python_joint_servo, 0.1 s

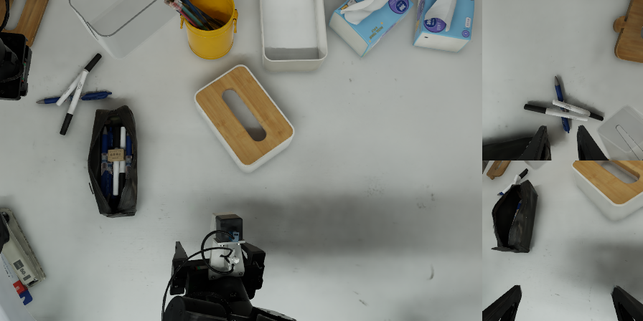R joints 75 93 59 -24 35 66, 189 42 125, 68 28 -68, 11 -95 -28, 88. L joints 7 131 125 -77 -3 -80, 468 366 120, 12 7 -99, 99 -6 12, 28. Camera 153 6 868, 23 -2 -97, 0 -100 2
right.servo_j([1.314, 1.615, 1.028, -0.420, 0.619, 1.144])
right.gripper.move(0.088)
left.servo_j([0.114, 2.288, 2.188, -1.340, -0.057, -1.396])
left.gripper.move(0.028)

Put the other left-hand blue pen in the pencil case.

right.gripper.move(0.089)
left.servo_j([0.121, 2.326, 2.169, -1.297, -0.008, -1.501])
